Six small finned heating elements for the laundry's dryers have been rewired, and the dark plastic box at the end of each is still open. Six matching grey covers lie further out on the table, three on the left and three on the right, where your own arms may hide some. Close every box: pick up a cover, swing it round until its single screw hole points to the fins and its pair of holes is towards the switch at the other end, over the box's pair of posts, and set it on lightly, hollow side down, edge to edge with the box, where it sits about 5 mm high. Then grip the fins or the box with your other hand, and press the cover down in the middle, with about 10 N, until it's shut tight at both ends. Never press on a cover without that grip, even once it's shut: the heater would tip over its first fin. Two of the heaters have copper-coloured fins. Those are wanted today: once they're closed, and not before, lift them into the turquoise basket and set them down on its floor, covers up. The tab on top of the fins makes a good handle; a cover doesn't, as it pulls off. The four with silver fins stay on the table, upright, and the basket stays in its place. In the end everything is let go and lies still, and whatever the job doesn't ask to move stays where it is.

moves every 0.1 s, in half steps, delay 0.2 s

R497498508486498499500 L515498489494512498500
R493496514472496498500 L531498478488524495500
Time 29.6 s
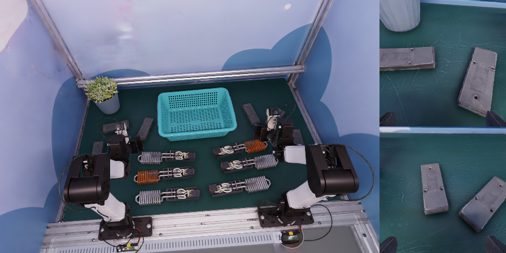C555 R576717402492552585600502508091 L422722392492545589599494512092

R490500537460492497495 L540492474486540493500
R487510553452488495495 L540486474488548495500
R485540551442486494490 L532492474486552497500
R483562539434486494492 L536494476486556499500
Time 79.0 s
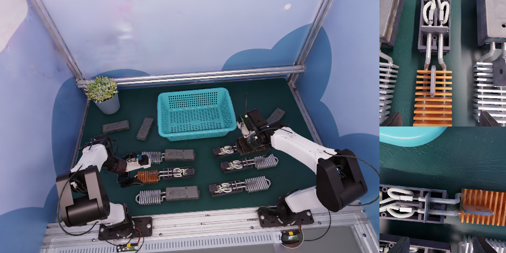C555 R550716371488594532595501531066 L446720343563578501508495400079

R546486563504534502500 L494500508510508503500
R550488565504536500500 L496498506506506502500
R554488566502538500500 L496498504506504500500
R550488561502536500500 L496498504504504500500
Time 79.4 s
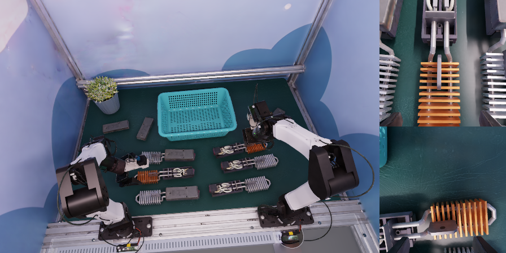C555 R560717382495595532599501511066 L444724345563578501506496400079

R556490562502538500500 L496498504
R558492560500540500500 L498498504
R553492555500536500500
R559492556498540500500
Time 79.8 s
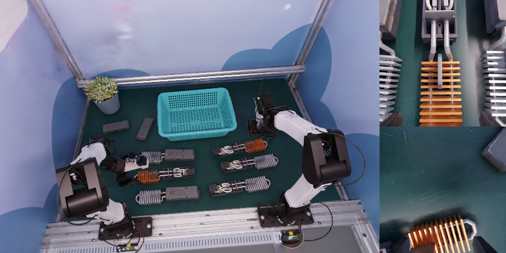C555 R567718392501595531600501493066 L443724345562578501504498400079

R559494554498540500500
R555494548498538500500
R559496546496540500500
R561498546494542500500
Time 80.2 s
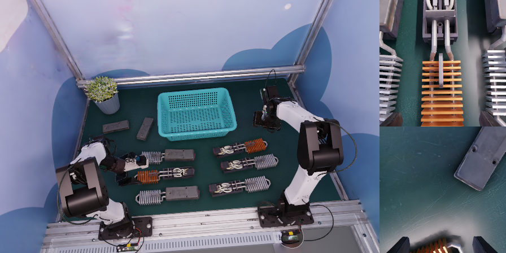C555 R576719402506595530597502475066 L443724346562578501504498400079

R555496546496538500500
R557498546496538500500
R551498541496536500500
R549498543496536500500
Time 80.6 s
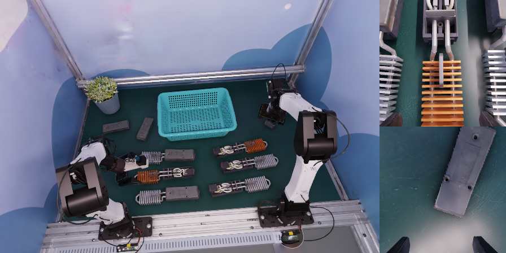C555 R585720412511596527591502458066 L443724346562578501504498400079

R538498526496528500500
R533500518496524500500
R527502512496522500500
R525502516498520500500
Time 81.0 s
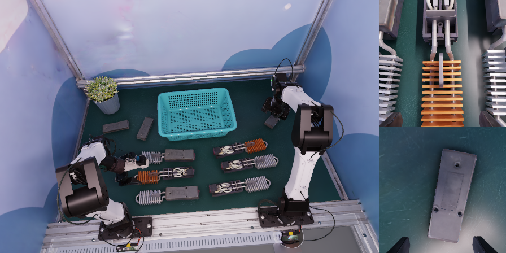C555 R591721420514596525584502445066 L443724346562578501504498400079

R523504513498520500500
R521502511498518498500
R521500511498516498500
R519498509498514498500
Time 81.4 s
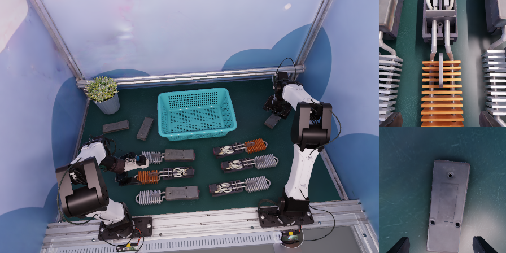C555 R594723423515596524579503439066 L443724346562578501504498400079

R521498509498514498500
R520498507498514498500
R516496503498510498500
R512494499498508498500
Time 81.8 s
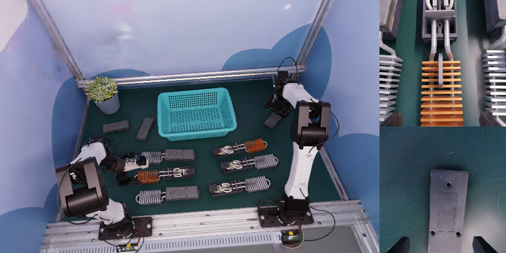C555 R596724425515596523576503435066 L443724345562578501504498400079

R510494497496506498500
R508494497498506498500
R508492497498506498500
R510494497498506498500
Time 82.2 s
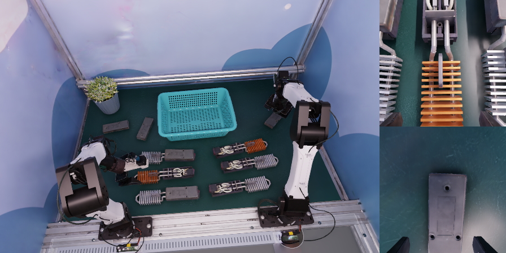C555 R596724426516596523575503434066 L443724345562578501504498400079

R508494499
R506494500
hold
hold
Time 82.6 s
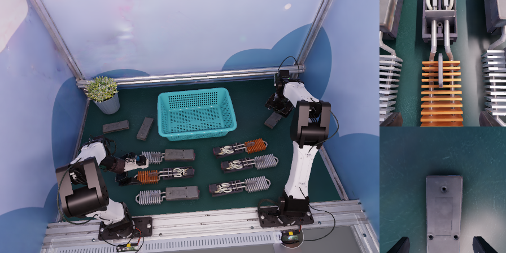C555 R597723426517596522574503433066 L443724345562578501504498400079

hold
hold
hold
hold
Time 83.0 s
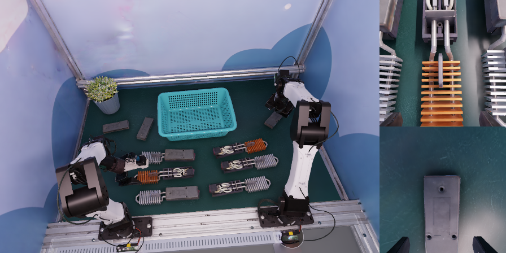C555 R598723426517596521573502432066 L443724345562578501504498400079

hold
R500516504 L498516502502500500500
R502528504 L498528502
R502538506 L498536504504498502500
R502542504502498500500 L500538504
R502536500 L500530504506500502500
R502532496 L500526504
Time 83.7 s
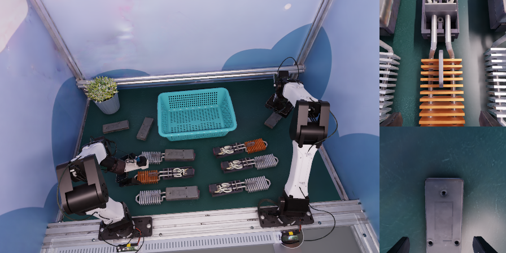C555 R598726427517596522573502432066 L443727346563578501505497400079

R502528496 L500524500
R500528494 L502524496502500500500
R501530492498498500500 L502526494
R498530494 L502526494500500500500
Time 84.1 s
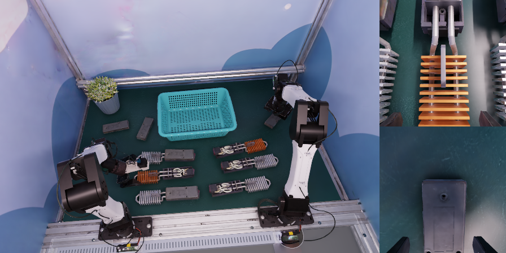C555 R598729427517596523573503432066 L443730346562578502505499400079

R498526494 L502520496
R499522492 L502514498
R499516492 L502510498
R499514492 L502508496
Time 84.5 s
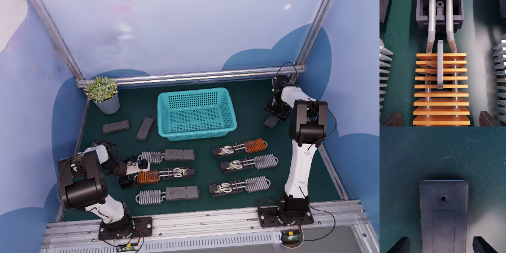C555 R598732427517596523573503432066 L443732346562578502505498400079

R499512492 L502508494
R499514490 L502508494
R499510492 L502506496
R500504496
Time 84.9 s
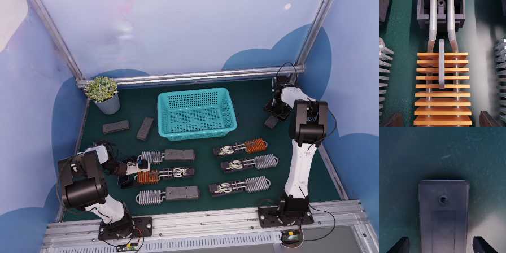C555 R598732427517596522573503432066 L443733346562578502505498400079

hold
hold
hold
hold
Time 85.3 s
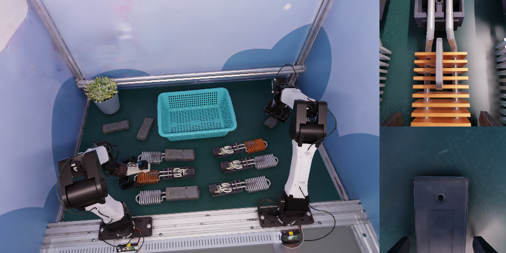C555 R598734426517596522573502432066 L443733346562578502505499400079

hold
R500498500500500500464 L500500498498500500460
R500498500500500500464 L500500498498500500460
R500498500500502500480 L500500498498500500477
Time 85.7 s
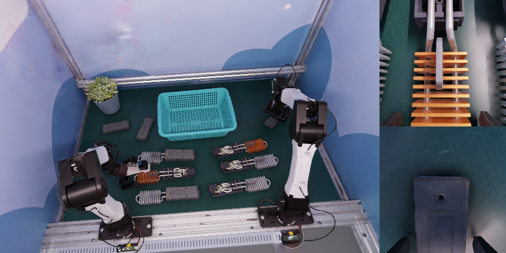C555 R598734426517596522574502432058 L443733346562578502505499400070

R500498500500502500486 L500500500500500500485
R500498500500502500486 L500500500500500500485
R500498500500500500486 L500500500500500500485
R487476489498494502490
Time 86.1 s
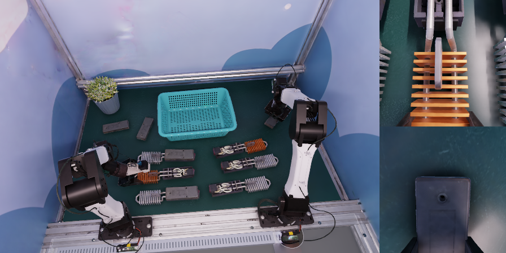C555 R598734426517596522574502432045 L443733346562578502505499400052

R471452478496486502490
R452434469498474502490
R438418462500464502490
R434420468504462502490
R430426469504460502490
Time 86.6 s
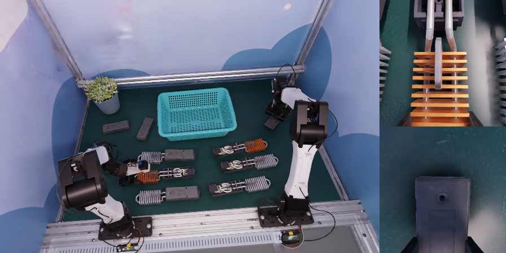C555 R597732423517597519576500434045 L443733346562578502505499400052

R428436465502458504490
R434446464500462504490
R430444462500460504490
R428440459502458502490
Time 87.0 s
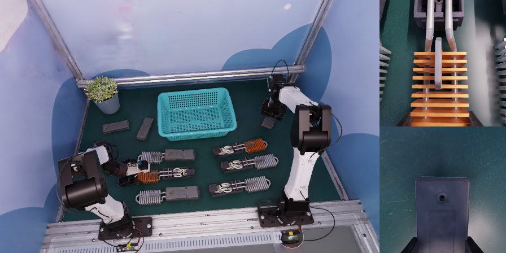C555 R586721417512597523587500451045 L443733346562578502505499400052

R432444462502462502490
R430442460502460504490
R428440459502458504490
R435448458500462504490
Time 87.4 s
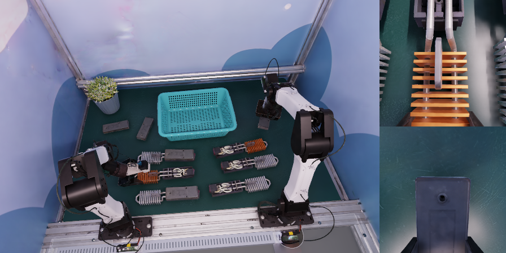C555 R577714411508597525595500468045 L443733346562578502505499400052

R431448456500460504490
R427448453500458504490
R435454454500462504490
R429452451502460504490
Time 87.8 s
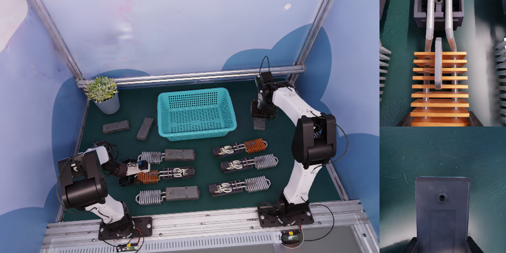C555 R568707405503597526599501487045 L443733346562578502505499400052

R427452449502460504490
R433458452502462504490
R431460450500462504490
R429460447500460504490
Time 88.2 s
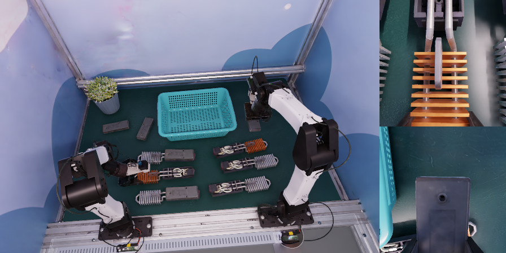C555 R558702399498597526600500505045 L443733346562578502505499400052

R433464452502464504490
R429460449504462504490
R427458449504460506490
R433460452504462506490
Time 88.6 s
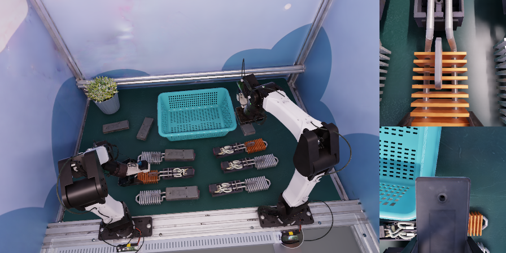C555 R548698391494597524597500524045 L443733346562578502505499400052

R429462451502462506490
R425460451504460506490
R427460455505464508490
R423460455505462510490
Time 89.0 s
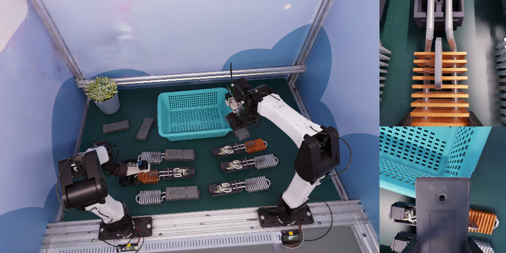C555 R539696383490597522591500541045 L443733346562578502505499400052

R421460453505462510490
R426462459505464510490
R421468457505462510490
R419476455505462510490
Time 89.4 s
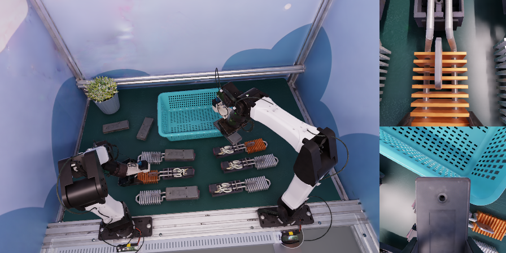C555 R528694376486597520582500557045 L443733346562578502505499400052

R423482457503464508490
R416488459503462510490
R414494462503460510490
R418500467501464508490
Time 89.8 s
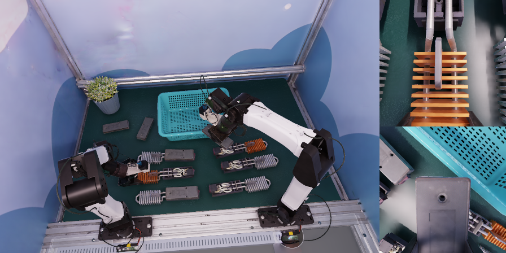C555 R519693369482597518570500571045 L443733346562578502505499400052

R412508464501462508490
R408508464501460510490
R414506466501462510490
R412508464501460510490
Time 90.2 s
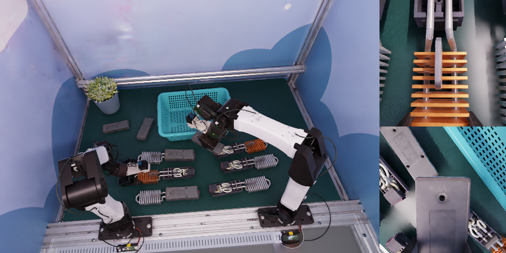C555 R509696362479597514556500583045 L443733346562578502505499400052

R410508462501460512490
R414506462501462512490
R410512460499460512490
R408516462499460512490
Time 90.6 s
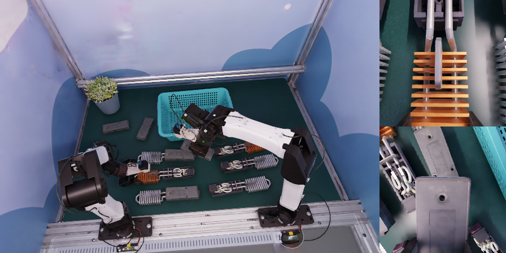C555 R499700356477597510540500592045 L443733346562578502505499400052

R414516464499462512490
R424528465499462510490
R434530470499464510490
R440528474499466510490
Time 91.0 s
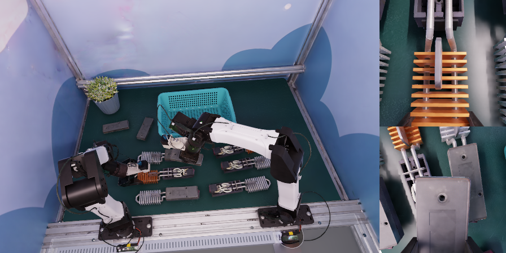C555 R489705351475597505523501597045 L443733346562578502505499400052

R445524476499470510490
R457520481499474510490
R465516484499478510490
R473516486497482508490
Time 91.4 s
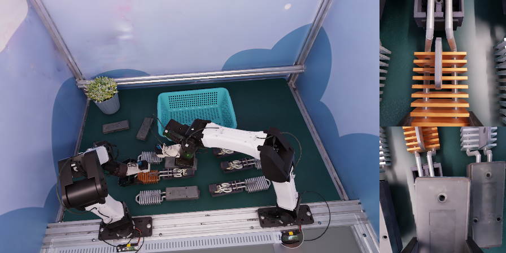C555 R484711348475597502509500600045 L443733346562578502505499400052

R479520485496484506490
R483526483496484504490
R485528481494484502490
R485526481494484502490
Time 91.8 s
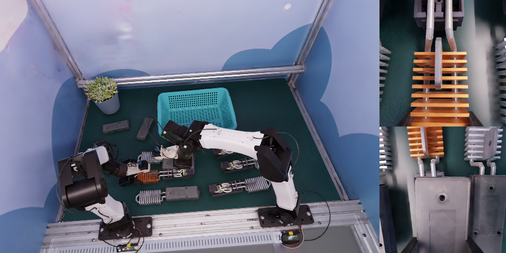C555 R482713349473596502503499600045 L443733346562578502505499400052

R485520483494486504490
R487514483496490504490
R487510483496492504490
R487506483494494504490
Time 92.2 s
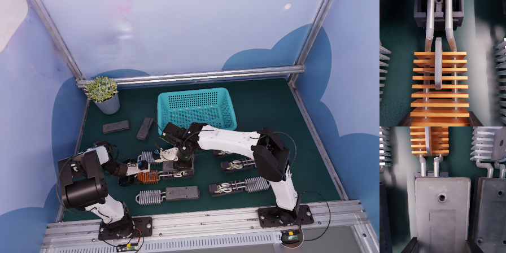C555 R482716348474596500498499600045 L443733346562578502505499400052

R487506483494494504490
R489506483494494504490
R489506483494494504490
R489504485496494504490
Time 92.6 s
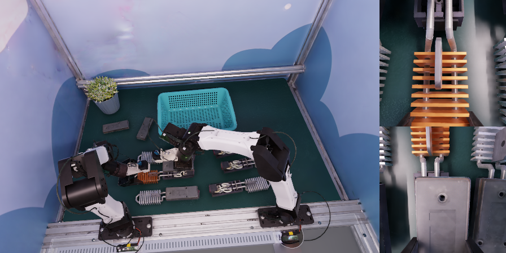C555 R482716348473596500498499600045 L443733346562578502505498400052

R493504490
R498504496
R500502500
hold
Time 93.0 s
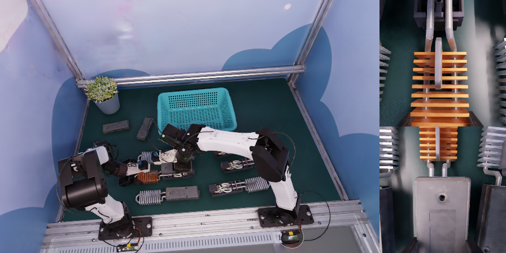C555 R480717346472596498495501600045 L443733346562578502505498400052

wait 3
R500504500
R498510496502500502490
R498512494
R500514494
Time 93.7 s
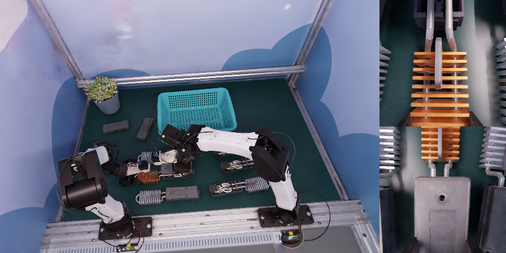C555 R480717346472596497494501600045 L443733346562578502505498400052

R498508496
R498506498
hold
R496496500
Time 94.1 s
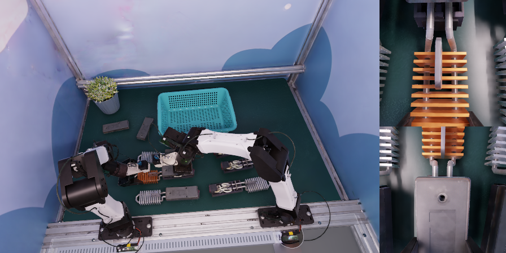C555 R481721345472596497494502600045 L443733346562578502505498400052

R496492500
R496492500
R498494498
R498494498
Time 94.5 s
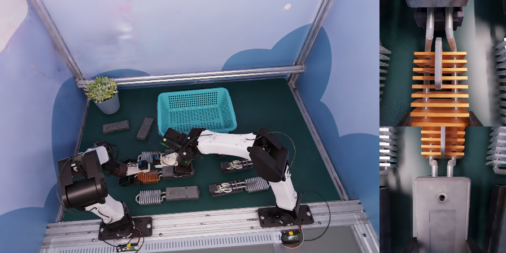C555 R481721345471596497494501600045 L443733346562578502505498400052

R498494500
R500494500
R500494502
R500494502
R500494502
R500494502
R500494502
R500494500
R500494500
R500494500
R500494500
R500494500
R500494500
hold
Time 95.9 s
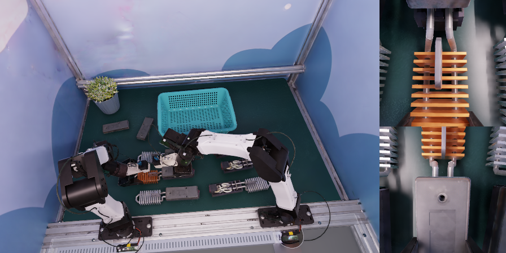C555 R480721345471596498494501600045 L443733346562578502505498400052

hold
hold
hold
R502508500
